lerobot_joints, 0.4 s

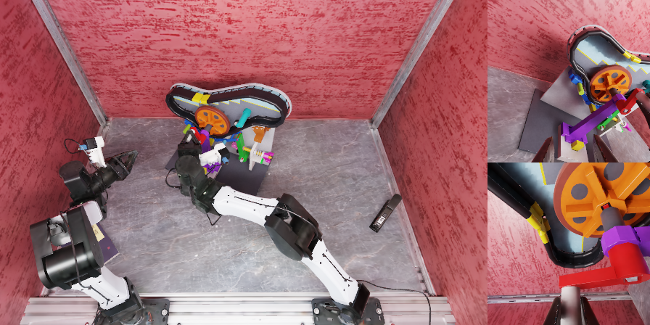R joints 57 138 110 29 51 92, 458 161 247, 99 10 1, 1 4 -100, 16. L joints 26 94 41 44 56 -33, 419 346 202, 84 -54 -9, -36 -67 65, 35. Camera -132 21 962, 57 -3 -82, -1 -100 3
{"right_j1.pos": 57.0, "right_j2.pos": 137.6, "right_j3.pos": 109.7, "right_j4.pos": 28.6, "right_j5.pos": 50.9, "right_j6.pos": 92.4, "right_grip.pos": 17, "left_j1.pos": 25.7, "left_j2.pos": 93.8, "left_j3.pos": 40.6, "left_j4.pos": 44.2, "left_j5.pos": 56.5, "left_j6.pos": -33.5, "left_grip.pos": 38}

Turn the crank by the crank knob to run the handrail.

{"right_j1.pos": 55.7, "right_j2.pos": 132.2, "right_j3.pos": 102.9, "right_j4.pos": 31.2, "right_j5.pos": 52.7, "right_j6.pos": 92.6, "right_grip.pos": 13, "left_j1.pos": 25.7, "left_j2.pos": 93.8, "left_j3.pos": 40.6, "left_j4.pos": 44.2, "left_j5.pos": 56.5, "left_j6.pos": -33.5, "left_grip.pos": 38}
